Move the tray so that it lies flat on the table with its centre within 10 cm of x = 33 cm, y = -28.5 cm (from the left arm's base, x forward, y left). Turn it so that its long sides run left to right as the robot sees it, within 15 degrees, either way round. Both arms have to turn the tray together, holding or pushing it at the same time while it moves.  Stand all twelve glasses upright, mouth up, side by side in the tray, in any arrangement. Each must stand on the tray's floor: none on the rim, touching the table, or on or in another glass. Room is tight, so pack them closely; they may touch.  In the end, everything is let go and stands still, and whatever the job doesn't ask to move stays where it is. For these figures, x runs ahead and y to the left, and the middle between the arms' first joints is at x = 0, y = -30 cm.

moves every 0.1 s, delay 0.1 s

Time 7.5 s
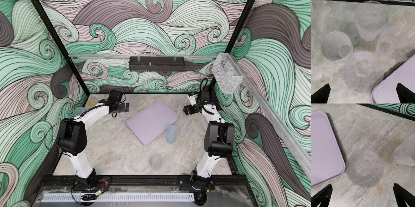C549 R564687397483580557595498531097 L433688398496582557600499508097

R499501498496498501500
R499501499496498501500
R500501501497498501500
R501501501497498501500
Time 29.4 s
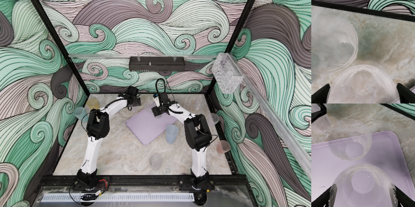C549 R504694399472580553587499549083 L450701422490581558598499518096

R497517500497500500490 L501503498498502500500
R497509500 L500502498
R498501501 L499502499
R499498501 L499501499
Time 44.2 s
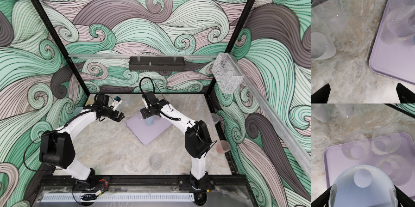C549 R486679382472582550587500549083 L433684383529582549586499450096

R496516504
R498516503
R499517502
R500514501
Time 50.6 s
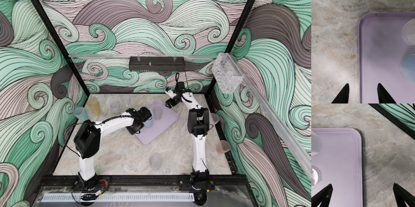C549 R531698421466584542576499564096 L461699359477593528575498566041

R499502496 L497499499
R500502497
R500501498
hold
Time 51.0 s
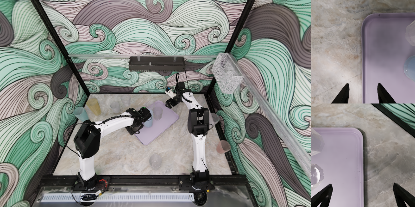C549 R530698420465584541576500565096 L460699359476593528575500566041

hold
hold
hold
R499506500500500499460 L499506502
R497512500500500499460 L498512502
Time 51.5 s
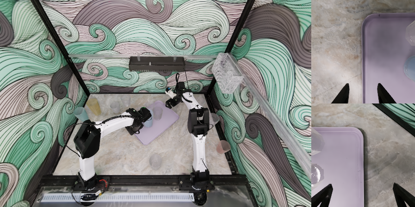C549 R530698420465585541576500565078 L460699359476593528575499566041

R494523501499499499462 L496523503500499500500
R493532502499499499483 L494531503
R493534503500500499491 L494532504
R494530503 L497530504
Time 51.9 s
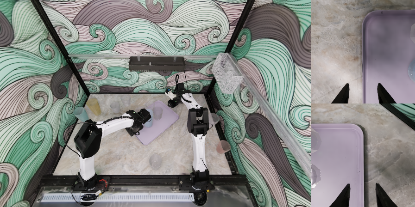C549 R530705420465586538576501565041 L459705359476593528575500566041

R494522504 L499525504
R495516507503500499500 L501521503
R497514506503500499500 L500518502
R497514504 L499517501
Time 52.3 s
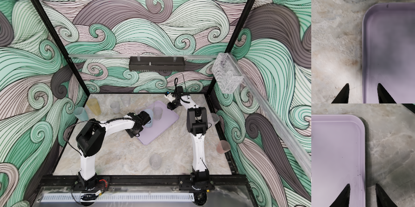C549 R530710420465585539576501565041 L459710360476593528574499567041

R497512502 L498514501
R498512503 L498514500
R498513503 L498515500
R499515502 L497517499
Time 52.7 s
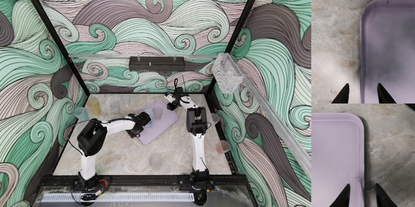C549 R530712421465585539576501565041 L459712360477593529574498567041

R499513501 L497515498
R499510501 L497511498
R499507502 L497508499
R499506502 L497507499
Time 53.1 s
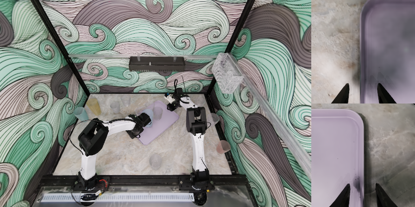C549 R530714421465585539576501565041 L459714360477593529574498567041

R499506501 L497507498
R499506501 L497507498
R499505500 L497507498
R499504500 L498505499
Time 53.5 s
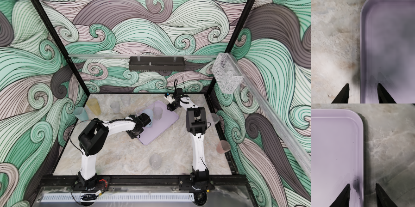C549 R530715421465585540576500565041 L459716360476593528575499566041

R499502500 L498502500
hold
hold
hold
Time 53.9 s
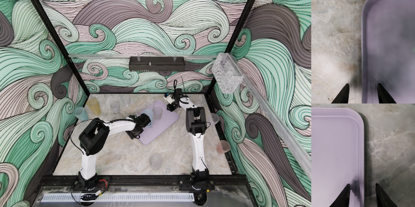C549 R529715421466585540576499565041 L458716360476593528575499566040

hold
R500500500500501500460 L500499500500500500460
R500500500500501501460 L500499500500501500460
R499499499500501501482 L501499500500501500483
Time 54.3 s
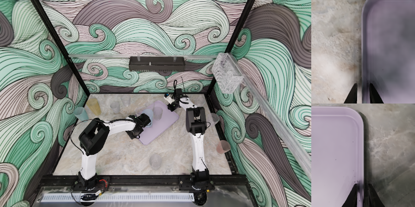C549 R529715421466585540576500565006 L459716360476593528575499566006

R500499500500502500495 L500500499500500500495
R498490504502501501495 L500494501501500500495
R497480508505501502495 L500488503502500500495
R498472507505502502495 L498481505503502500495
R499465506506503502495 L497474507503503500495
R501463502506506502495 L493471510503505500495
R504461497506509502495 L491470512503508500495
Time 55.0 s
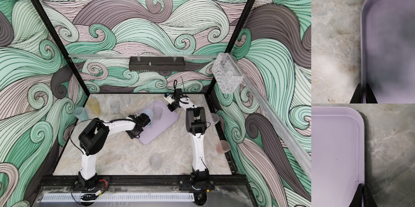C549 R529715421466585540577501564006 L458715361476593528576500565006

R507462491506512502495 L489472515504511500495
R508462489507514501495 L487476518505513499495
R508462485508517501495 L485479522506516498495
R507463482509519500495 L482480525507518498495
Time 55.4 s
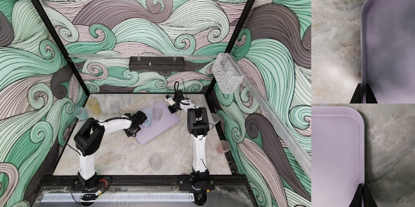C549 R531715413470586542584503554006 L453713363479593529584502554006

R505463478509520500495 L481481527507519498495
R503464477510520500495 L481481527508519498495
R500465475510521500495 L481482526508519498495
R497465474511521501495 L481482526508519498495
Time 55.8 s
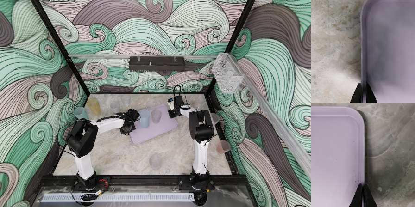C549 R532715400480587545593503536006 L445713367486594531593502537006

R497465488511515501495 L488481523508513498495
R495466488511514501495 L489481522509513498495
R492467486511514501495 L488481522510513498495
R493467487511513500495 L490480520510512498495
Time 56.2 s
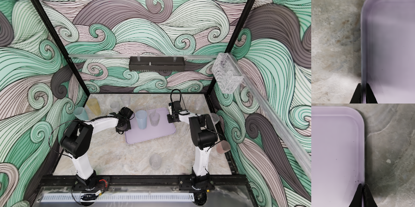C549 R530714389488587547598502522006 L439713369491594532597502522006

R491467484511514501495 L490479520509512498495
R490468482511515501495 L490479521510513498495
R491468486511513500495 L492479520510512497495
R490469489511512500495 L493479518510510497495
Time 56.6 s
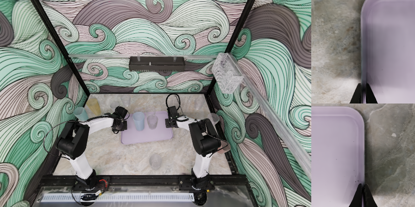C549 R527714378494588548600502509006 L434713370496595531600501509006

R490471492511511500495 L495480519511510497495
R495471498512509500495 L499480519511507497495
R497474502511507500495 L502483518511506497495
R498478506511506500495 L504486519511504497495
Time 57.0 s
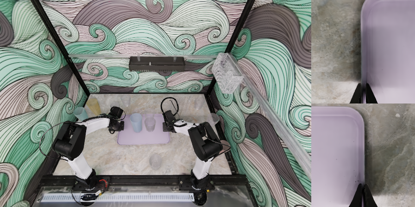C549 R524714372498588548600501502006 L430714370498595531600501502006

R499484510511505500495 L504491518511503497495
R499488511511504501495 L505494518510502498495
R500489512510503501495 L506495517509502498495
R501490510507503500495 L506495514507501498495
